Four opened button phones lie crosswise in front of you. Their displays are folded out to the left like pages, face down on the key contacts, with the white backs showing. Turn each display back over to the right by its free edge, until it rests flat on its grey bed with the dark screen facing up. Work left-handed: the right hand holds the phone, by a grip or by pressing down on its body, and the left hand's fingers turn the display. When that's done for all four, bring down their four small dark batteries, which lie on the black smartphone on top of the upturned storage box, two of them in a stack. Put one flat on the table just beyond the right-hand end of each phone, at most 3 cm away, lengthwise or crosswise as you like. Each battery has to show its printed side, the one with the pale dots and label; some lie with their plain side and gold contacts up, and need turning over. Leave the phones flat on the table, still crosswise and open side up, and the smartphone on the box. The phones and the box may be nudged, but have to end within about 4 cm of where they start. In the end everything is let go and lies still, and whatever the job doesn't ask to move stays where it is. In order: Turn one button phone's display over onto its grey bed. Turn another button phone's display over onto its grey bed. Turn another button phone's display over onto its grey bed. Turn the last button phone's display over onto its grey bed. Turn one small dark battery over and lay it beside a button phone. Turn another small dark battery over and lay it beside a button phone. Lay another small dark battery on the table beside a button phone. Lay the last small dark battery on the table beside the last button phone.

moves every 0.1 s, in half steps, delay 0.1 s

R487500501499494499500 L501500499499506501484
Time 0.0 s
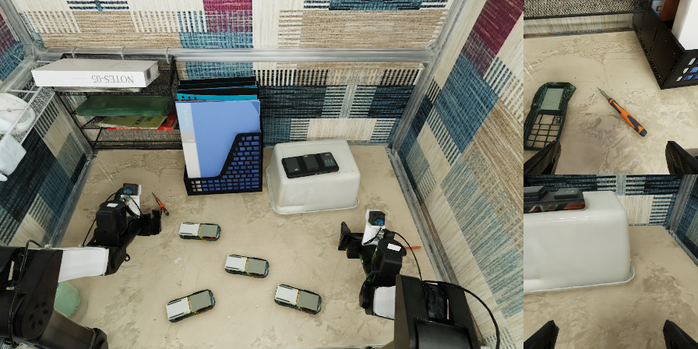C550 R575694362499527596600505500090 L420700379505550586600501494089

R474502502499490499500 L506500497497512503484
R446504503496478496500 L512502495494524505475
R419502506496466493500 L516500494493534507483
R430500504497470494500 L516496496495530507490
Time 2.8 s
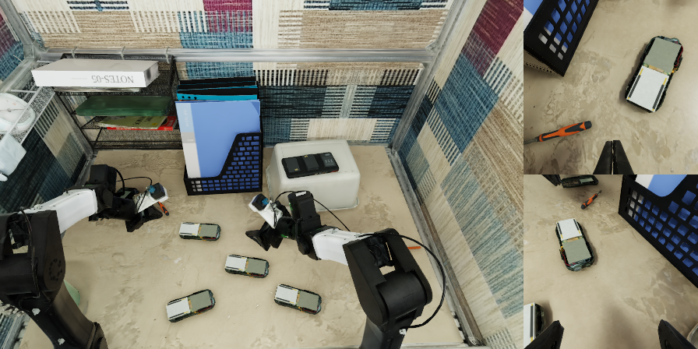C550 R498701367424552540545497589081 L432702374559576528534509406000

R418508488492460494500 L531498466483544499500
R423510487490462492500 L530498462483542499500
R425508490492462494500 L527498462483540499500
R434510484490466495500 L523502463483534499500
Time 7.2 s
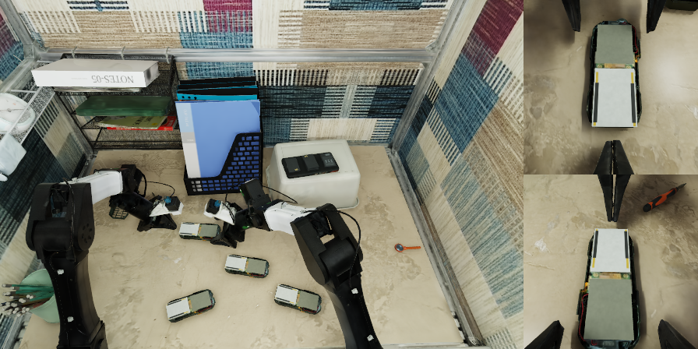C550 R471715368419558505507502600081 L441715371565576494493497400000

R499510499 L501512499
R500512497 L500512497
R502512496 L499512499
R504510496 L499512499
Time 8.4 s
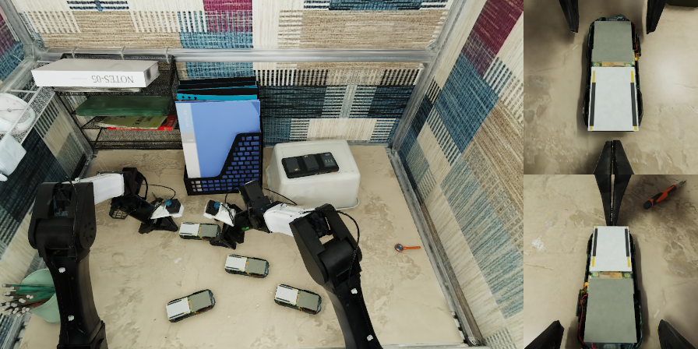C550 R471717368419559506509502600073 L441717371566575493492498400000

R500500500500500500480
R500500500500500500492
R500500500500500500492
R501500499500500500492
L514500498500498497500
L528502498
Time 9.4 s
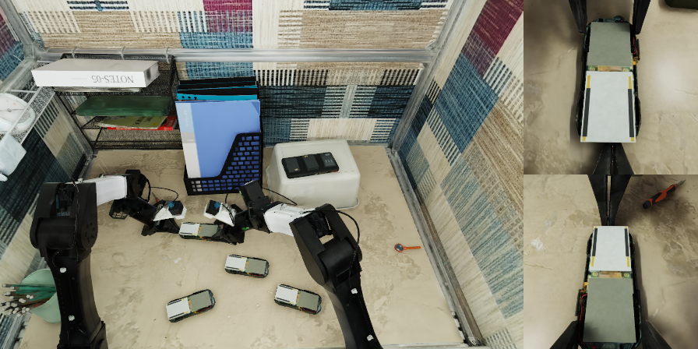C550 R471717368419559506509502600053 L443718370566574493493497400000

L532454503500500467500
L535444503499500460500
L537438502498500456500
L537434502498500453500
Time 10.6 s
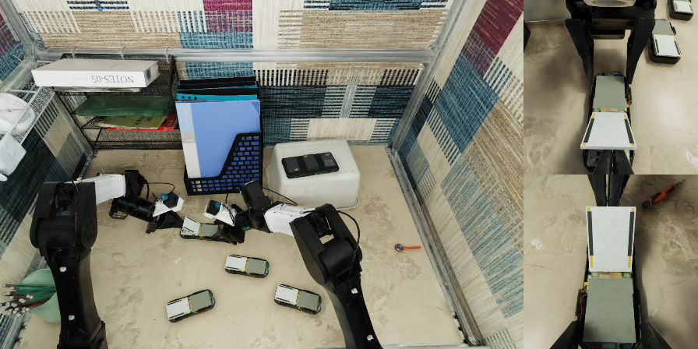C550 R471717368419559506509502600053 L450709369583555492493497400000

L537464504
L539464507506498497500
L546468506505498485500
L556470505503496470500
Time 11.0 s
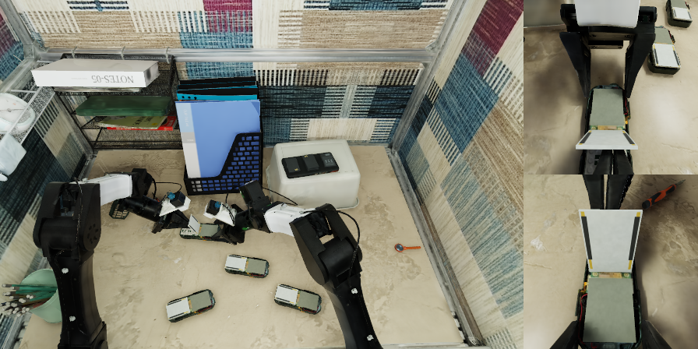C550 R471717368419559506509502600053 L455708369583554490492495400000

L552488507504496472500
L543502509504496480500
L532510511506498489500
L523516514505498493500
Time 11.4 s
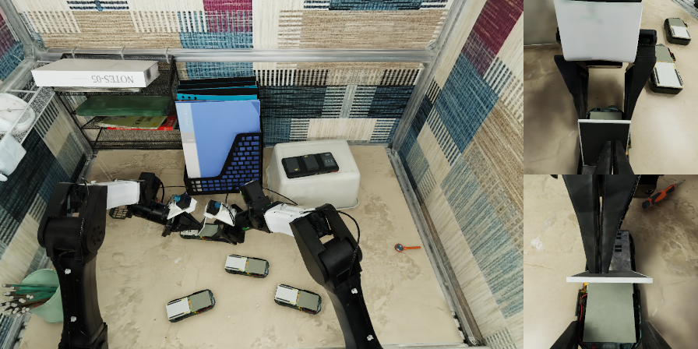C550 R471717368419559506509502600053 L462708368588546491492496400000

L518520511
L515522508
L511514506
L508512506
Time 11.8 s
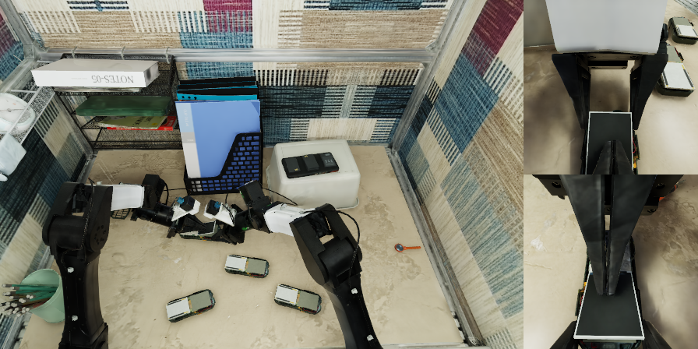C550 R471717368419559506509502600053 L464711368589544492492498400000

L508514506
L508518503
L507522502
L507516502
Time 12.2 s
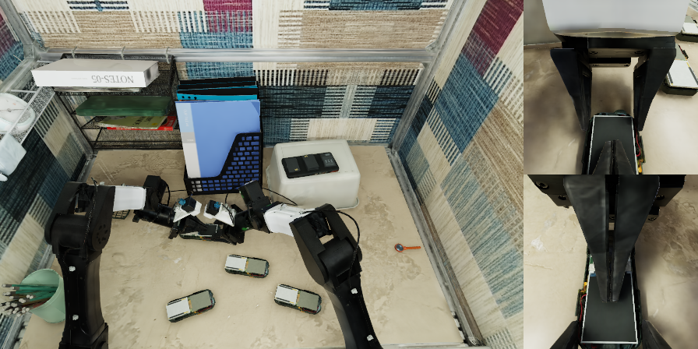C550 R471717368419559506509502600053 L465713369590543493493498400000

L504514502
L503514500
L503514500
L503514500
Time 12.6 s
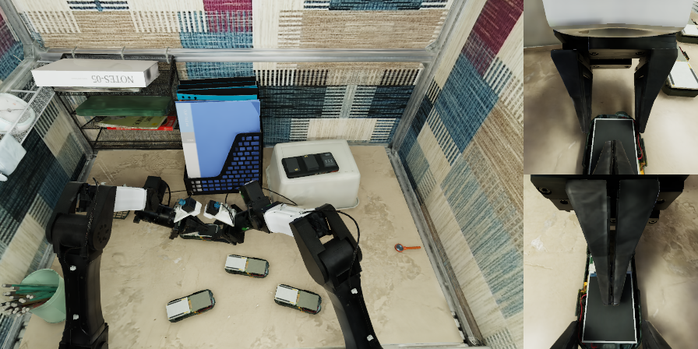C550 R471717368419559506509502600053 L466713369590542493493499400000

L503514500
L501514499
L499514499
L499512499
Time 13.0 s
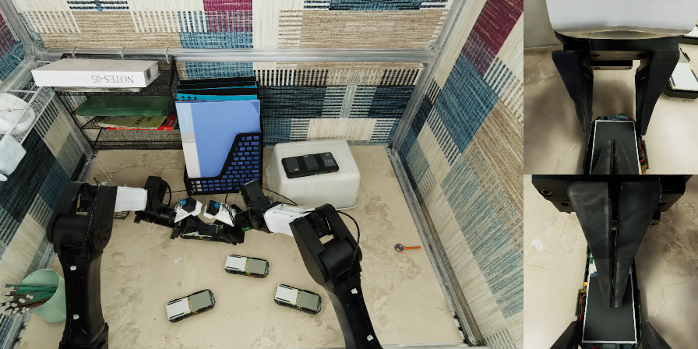C550 R471717368419559506509502600053 L466713369591541493493499400000

L499512499
L499512499
R500500500500500500528 L499498499
R500500500500500500528 L497486497
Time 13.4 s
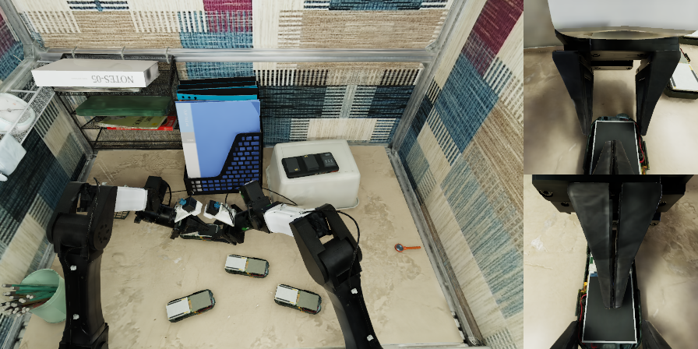C550 R471717368419559506509503600057 L466713369591541493493499400000

R501492501501500501519 L493466498
R499474514505500506500 L489448499
R504452513505500506500 L473442497500500506500
R509432510505500506500 L458436498
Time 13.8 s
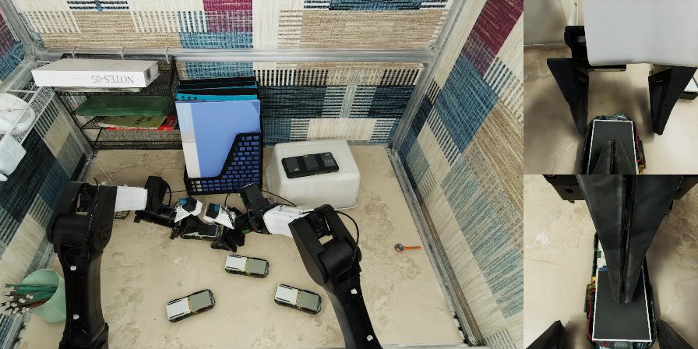C550 R471718366421561503508505600079 L466713369590543491493495400000

R512418492507494507500 L447434478508498506500
R509410478510490508500 L439432460511496509500
R505430482510490508500 L456438464511498506500
R500452470508488509500 L468448450511498509500
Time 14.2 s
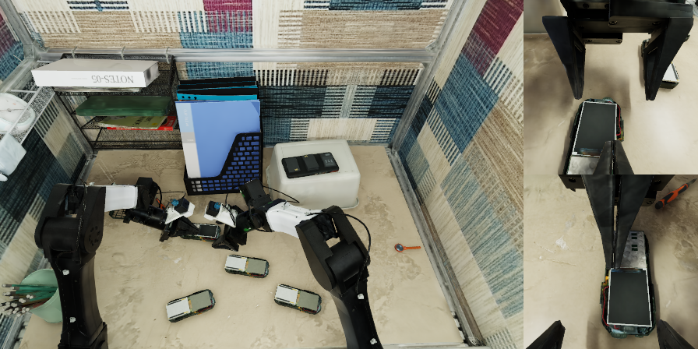C550 R473711363421562502507505600079 L459710364587548492494493400000

R495470456507484510500 L473462441511496512500
R493478439504480510500 L468468421509494516500
R489468461508482512500 L475464458514494509500
R486458467511482515500 L473466468515494511500
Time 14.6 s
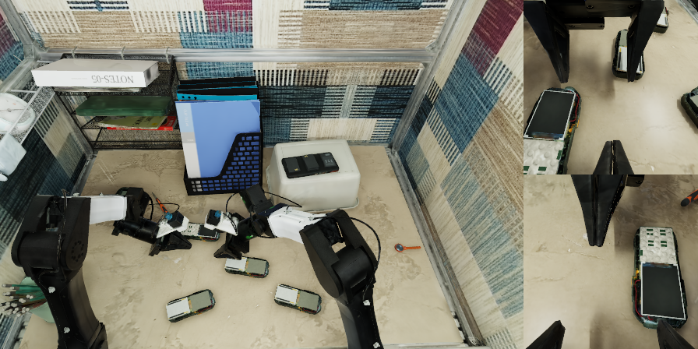C550 R475711354423563496501508600079 L455708351583554491495491401000

R488456463511482515500 L472472461514492512500
R490460447509480513500 L468474435511492515500
R486462461509484513500 L476470456512492510500
R486464461508484515500 L476472459514492512500
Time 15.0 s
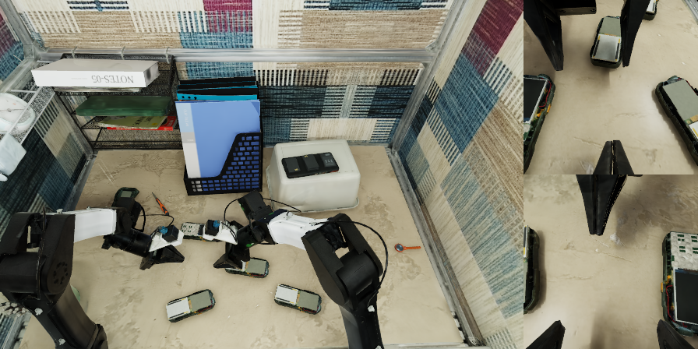C550 R474710344423563490492507599079 L451707339578562494498493400000

R488466460508482515500 L474478451509492513500
R488466449508480515500 L469480433509492516500
R486464464508484515500 L475478455508492512500
R486464461508484515500 L475480449505492512500
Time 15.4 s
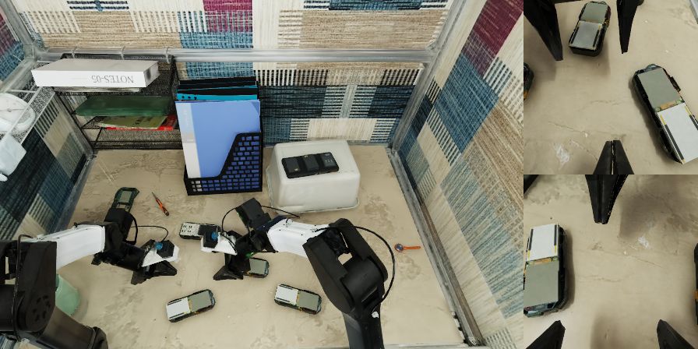C550 R474710336424563484485507599079 L448707330573568498501497400000

R486466458508482515500 L474484439502492514500
R490468450506480513500 L472484425502492514500
R486466461506484513500 L477482440502492511500
R487470468505486514500 L480488448501492510500
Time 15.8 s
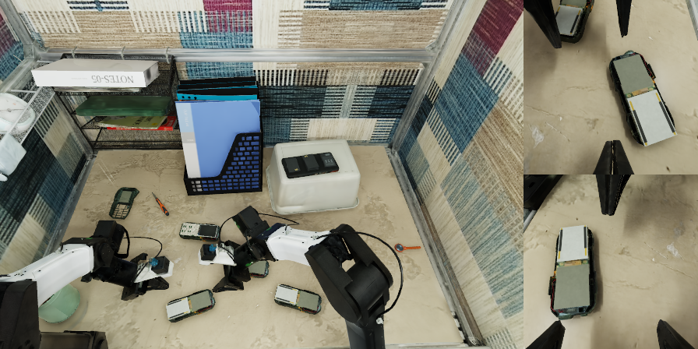C550 R474709328425563479478507597079 L445707322568573501503498400000

R490474474505488514500 L482494454498494510500
R490478477505488514500 L485496454498494507500
R487476482506490516500 L488492463500494506500
R484472488506490516500 L490492468501494504500
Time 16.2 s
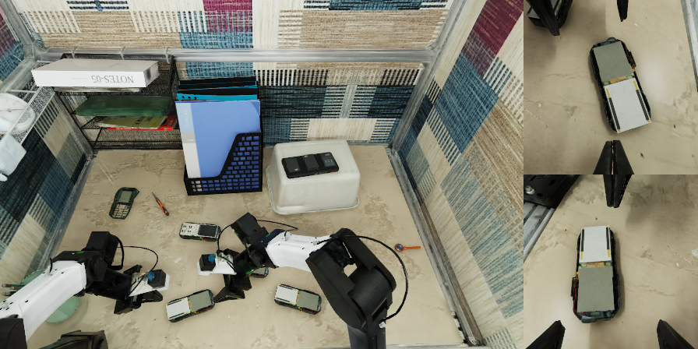C550 R475710322426563475473508596079 L442707314563577502505498400000

R483470494508492517500 L493490474
R483468499508494517500 L494490481
R484472501506494516500 L494492484500496500500
R483474502506494516500 L495494486
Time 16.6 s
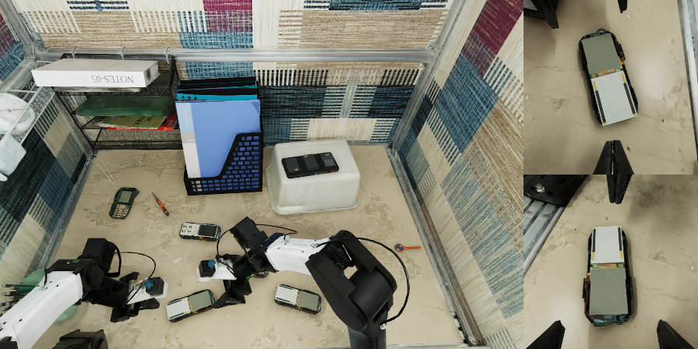C550 R475710319427563473471508595079 L441708311561579503507498400000

R483476502508494517500 L496496484503498500500
R484480501506494516500 L496496484
R484478504506494516500 L499492490
R481474509506496516500 L500490494
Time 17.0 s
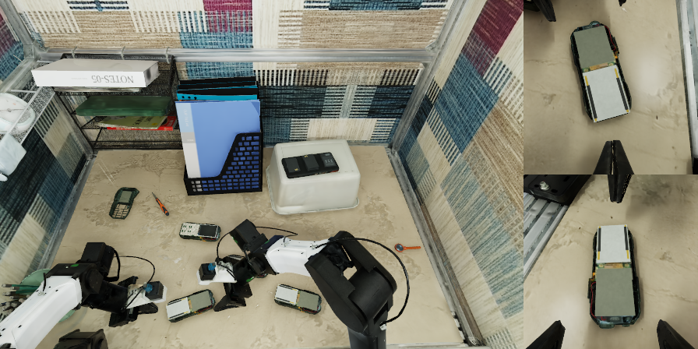C550 R475711318427563471470508595079 L440710308560580502508497400000

R483472511506496516500 L501486499
R483472511506496516500 L500486500
R483474511506496516500 L500486500
R483474511506496516500 L500486500
R485476511506498513500 L503488500
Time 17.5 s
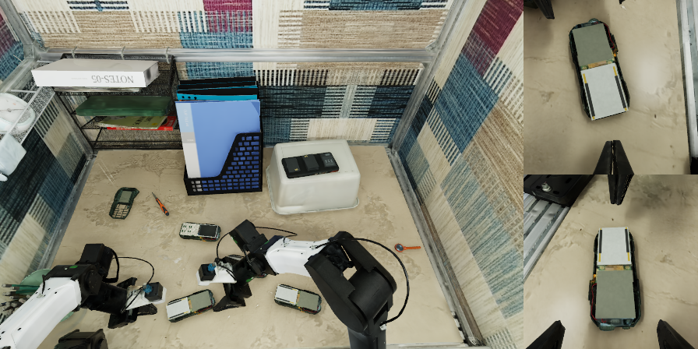C550 R474711318426561471469507595079 L440710308559580503508497400000

R490480509505498509500 L504490502
R492486510504500507500 L504492502
R495488507 L504494502
R497492508 L504494504
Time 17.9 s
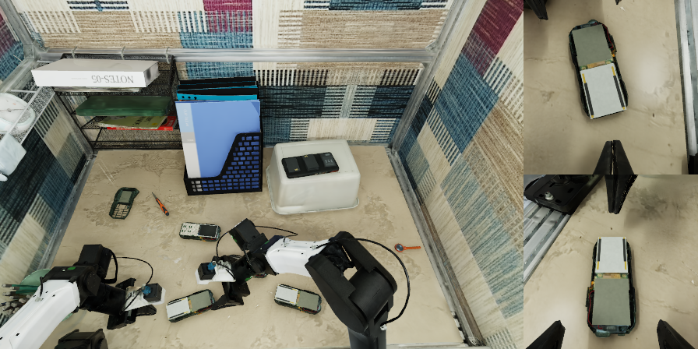C550 R473709318424558471467504594079 L439709307559580503508498400000

R498496504 L504494504
L503494506
L501496504
L501496504
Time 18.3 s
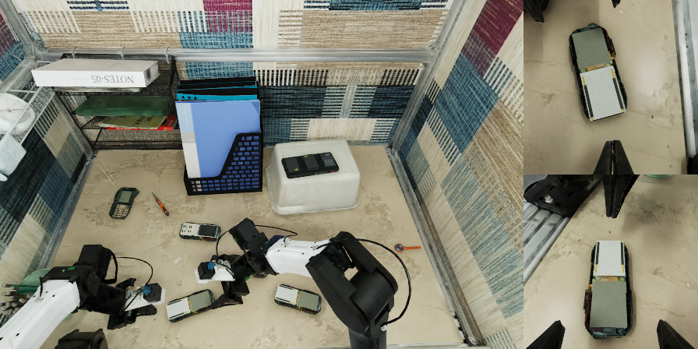C550 R473708319423558472467502594079 L440709307561580503508498400000

L500498506
L498498504
hold
hold
hold
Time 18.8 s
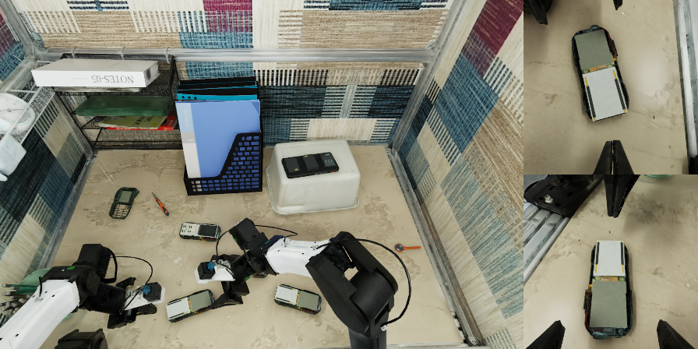C550 R473708319423558472467502594079 L440708308561579504508499400000

hold
R497516500 L503514500
R494528497 L504528499
R496530498 L504528499
R497544494 L504532496499498499500
R501556489496500493500 L506530497499498496500
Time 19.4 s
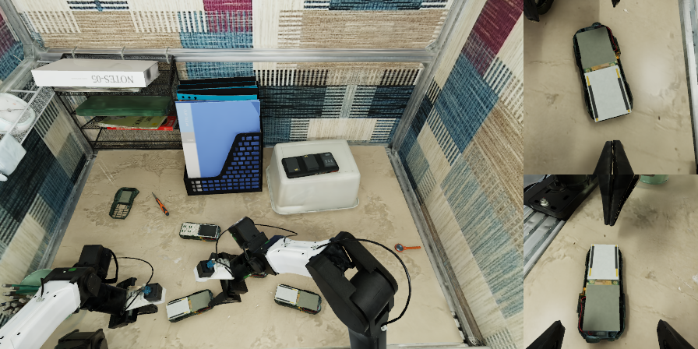C550 R471707320421556474467499595079 L440710309561579506508501400000

R502564485493500490500 L507530496
R504562480493500490500 L507526496497498494500
R505560482493500490500 L507522496
R508552485495500491500 L506518497
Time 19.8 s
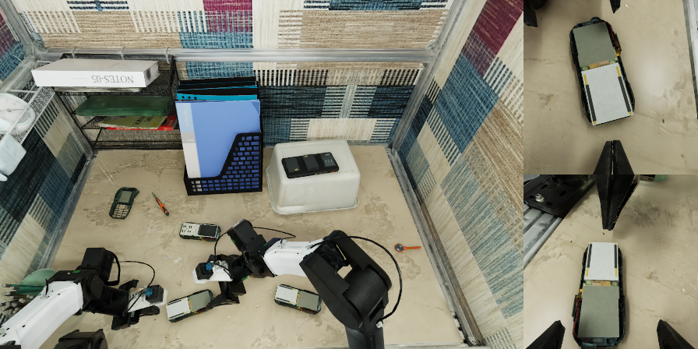C550 R470710320421556473467499594079 L441713309562578506508500400000

R508548488495500491500 L506520495499500493500
R509546486495500491500 L509524495499500490500
R509544486495500491500 L509524492499500490500
R511544485493500490500 L506518495502500493500
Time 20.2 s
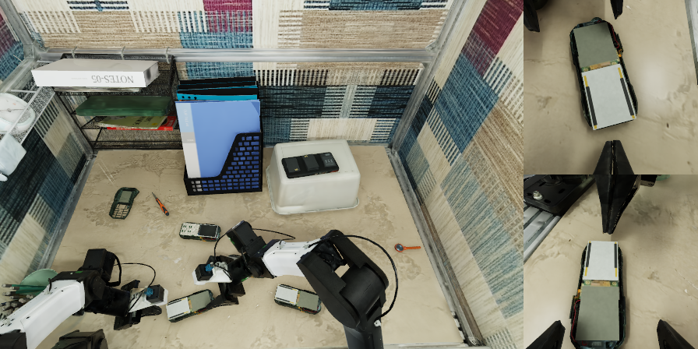C550 R470711320421556474467498594079 L441715309564576505509499400000

R511544485493500490500 L503510497
R512544484493500490500 L503508497
R512544484493500490500 L503508494
R511538485493500490500 L503510492
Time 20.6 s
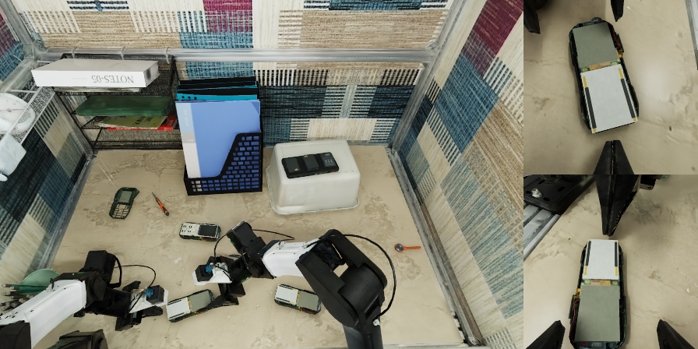C550 R470713319422556473467499594079 L442716309566575505509499400000

R506522492497500494500 L503508492
R501506499 L500504494
hold
hold
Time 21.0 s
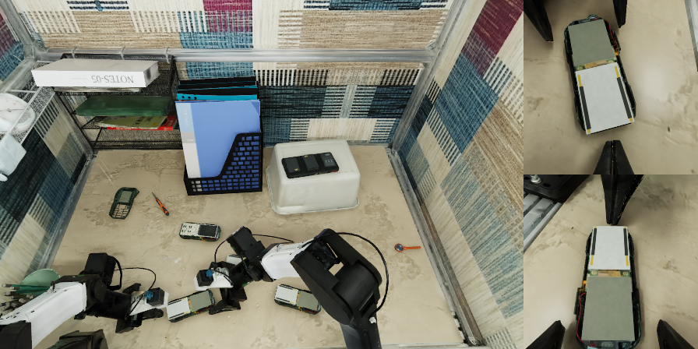C550 R471717318424558472467502594079 L442717308566575505509499400000

hold
R500500500500500500465
R500500500500500500465
R500500500500500500480
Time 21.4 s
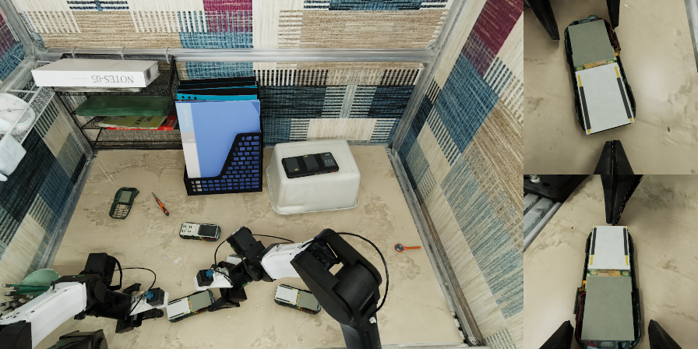C550 R471717318424558472467502594059 L442717308566575505509499400000

R500500500500500500492
R500500500500500500492
R500500500500500500492
L515502502
L531502507
L535500511499500496500
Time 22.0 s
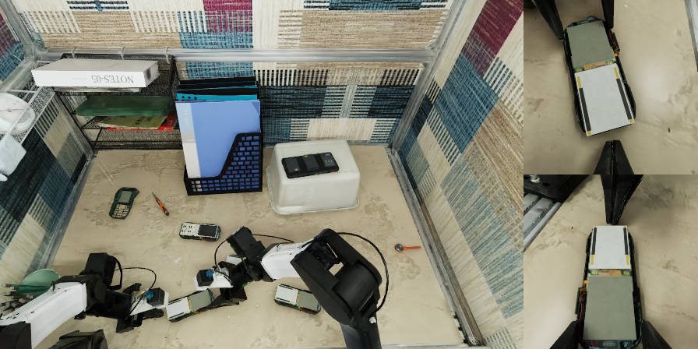C550 R471717318424558472467502594053 L443717308567575505507500400000

L527496518499494490500
L519486518501494483500
L520476519505496476500
L520464519509498468500
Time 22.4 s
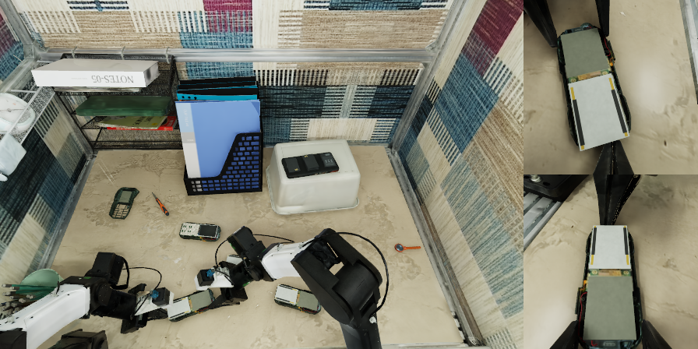C550 R471717318424558472467502594053 L445717308567574503509496400000

L522450518512500462500
L523444517513502458500
L523438517513504455500
L522446515510504466500
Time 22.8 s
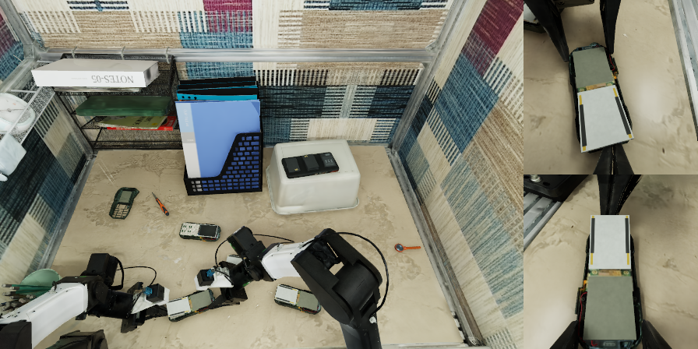C550 R471717318424558472467502594053 L447713309576564506511496401000

L519454512507504478500
L519464509503504489500
L518470511503502494500
L518474511
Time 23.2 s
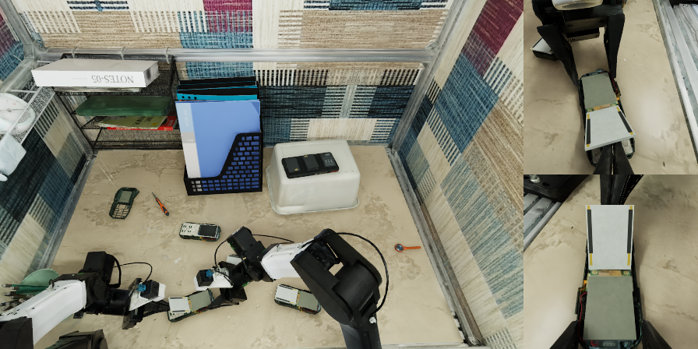C550 R471717318424558472467502594053 L449708310583556507509499400000

L516478512
L522480518
L526480522
L531484528
